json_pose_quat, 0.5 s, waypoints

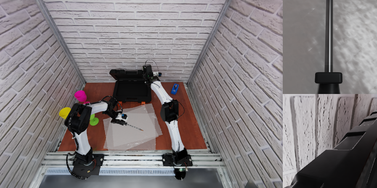R 644 -104 252, 90 3 -43, -43 -2 -90, 58. L 268 97 24, -23 -60 -76, -94 34 2, 26. Camera -123 -50 891, 63 -1 -78, 0 -100 1
{"right": {"position": [0.644, -0.104, 0.252], "rotation": [0.382, -0.609, 0.585, -0.375], "gripper": 0.058}, "left": {"position": [0.268, 0.097, 0.024], "rotation": [0.286, 0.544, -0.766, 0.189], "gripper": 0.026}}

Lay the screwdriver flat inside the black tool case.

{"right": {"position": [0.643, -0.104, 0.252], "rotation": [0.386, -0.609, 0.582, -0.377], "gripper": 0.049}, "left": {"position": [0.268, 0.097, 0.059], "rotation": [0.286, 0.543, -0.765, 0.194], "gripper": 0.012}}
